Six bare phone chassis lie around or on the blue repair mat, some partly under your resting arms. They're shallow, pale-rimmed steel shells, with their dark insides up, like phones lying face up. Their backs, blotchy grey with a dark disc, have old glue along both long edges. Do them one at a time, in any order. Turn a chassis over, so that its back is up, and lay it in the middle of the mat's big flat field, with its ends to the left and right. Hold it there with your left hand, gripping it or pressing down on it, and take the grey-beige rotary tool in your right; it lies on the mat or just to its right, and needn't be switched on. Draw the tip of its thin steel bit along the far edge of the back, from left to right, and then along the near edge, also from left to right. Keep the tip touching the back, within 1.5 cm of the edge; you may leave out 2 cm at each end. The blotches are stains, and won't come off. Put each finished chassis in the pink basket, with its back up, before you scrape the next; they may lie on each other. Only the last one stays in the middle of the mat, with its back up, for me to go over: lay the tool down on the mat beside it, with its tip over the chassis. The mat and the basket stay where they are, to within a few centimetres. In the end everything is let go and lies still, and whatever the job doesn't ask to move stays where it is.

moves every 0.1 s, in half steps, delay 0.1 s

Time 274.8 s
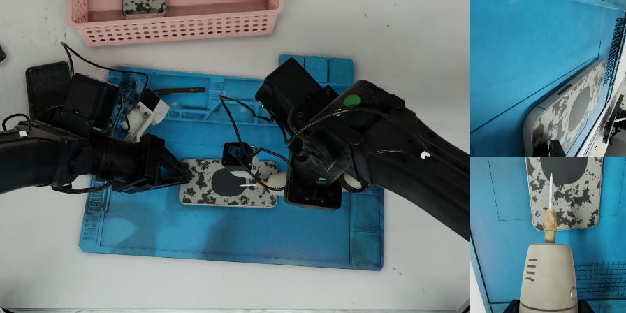C571 R523691307493600503508497600035 L486709316580561497561420498000

R417506482499478492490 L494510498
R418510488500480493490 L494510498
R420514495500484493490 L495510497
R430516502501488496490 L495510497
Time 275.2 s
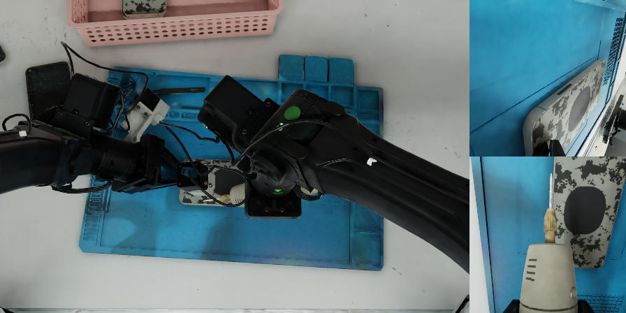C571 R510691304494600503497496600035 L486709316580561497561420498000

R437516506501490496490 L495510497
R447518506500492497490 L494510498
R455516505500492497490 L494510498
R462516502498492496490 L494510498
